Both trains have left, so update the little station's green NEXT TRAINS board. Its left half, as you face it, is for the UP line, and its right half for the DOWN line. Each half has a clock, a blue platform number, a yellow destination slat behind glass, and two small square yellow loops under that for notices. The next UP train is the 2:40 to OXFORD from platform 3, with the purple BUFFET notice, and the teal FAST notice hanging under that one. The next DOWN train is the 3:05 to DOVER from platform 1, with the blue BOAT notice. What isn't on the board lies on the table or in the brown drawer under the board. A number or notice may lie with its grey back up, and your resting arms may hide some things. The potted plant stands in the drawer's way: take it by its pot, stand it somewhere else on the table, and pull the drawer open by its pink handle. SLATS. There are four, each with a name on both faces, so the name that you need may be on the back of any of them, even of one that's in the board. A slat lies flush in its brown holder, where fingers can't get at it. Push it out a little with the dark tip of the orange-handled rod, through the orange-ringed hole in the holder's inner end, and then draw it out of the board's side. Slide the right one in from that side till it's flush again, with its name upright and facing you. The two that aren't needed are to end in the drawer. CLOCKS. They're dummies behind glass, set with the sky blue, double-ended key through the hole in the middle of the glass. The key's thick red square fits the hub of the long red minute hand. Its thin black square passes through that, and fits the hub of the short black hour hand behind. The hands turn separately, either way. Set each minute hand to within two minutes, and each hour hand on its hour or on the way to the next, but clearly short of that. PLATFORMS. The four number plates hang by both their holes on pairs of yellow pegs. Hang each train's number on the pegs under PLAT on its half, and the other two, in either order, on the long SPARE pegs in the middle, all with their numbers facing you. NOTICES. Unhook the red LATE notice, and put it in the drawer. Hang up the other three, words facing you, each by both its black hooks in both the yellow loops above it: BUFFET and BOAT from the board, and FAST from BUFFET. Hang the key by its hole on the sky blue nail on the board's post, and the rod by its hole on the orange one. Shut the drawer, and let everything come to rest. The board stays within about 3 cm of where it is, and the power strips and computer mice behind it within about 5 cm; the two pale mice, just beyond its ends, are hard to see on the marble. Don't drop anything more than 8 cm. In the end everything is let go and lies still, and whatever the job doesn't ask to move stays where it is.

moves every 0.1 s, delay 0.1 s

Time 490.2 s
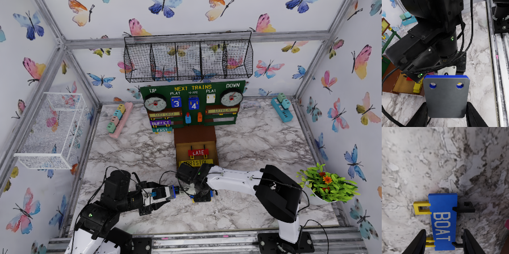C556 R506731322497599512494488599046 L478684309578553534523527406043

R503513500498500497500
R503513500498500497500
R504513500498500497500
R503511500498500497500
R502506499
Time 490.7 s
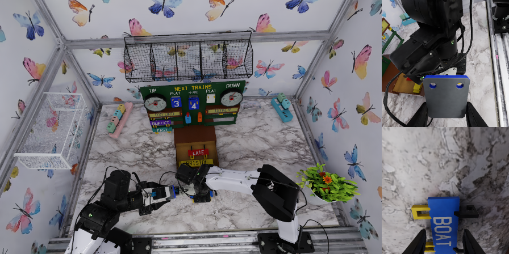C556 R507733322499599511494489599046 L478684309578553534523527406043

R501502500
hold
hold
R499499501
hold
R499499501
R499499501
R499499501
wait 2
R499499501500500500473
R499499501500499500473
